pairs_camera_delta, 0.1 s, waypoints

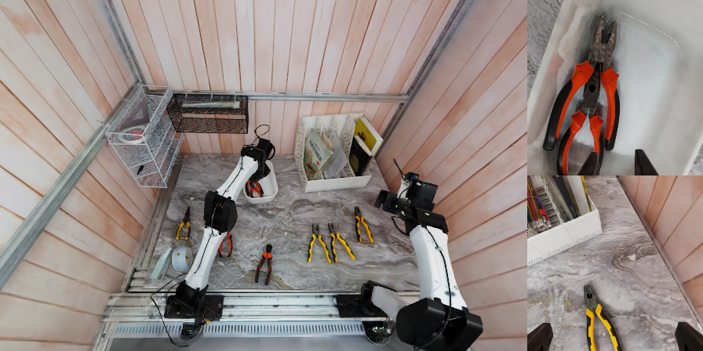R 479 94 792, 26 -10 96, 93 30 -22, 89. L -29 9 1013, -2 33 94, 85 -50 19, 24. Camera 892, 1 -63 -78

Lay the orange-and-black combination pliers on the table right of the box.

R: position x=+0 y=+1 z=+0 rotation rx=+0.4 ry=+0.2 rz=-0.2 grip=+1 | L: position x=+0 y=+11 z=+28 rotation rx=-0.4 ry=+0.0 rz=+1.0 grip=+2
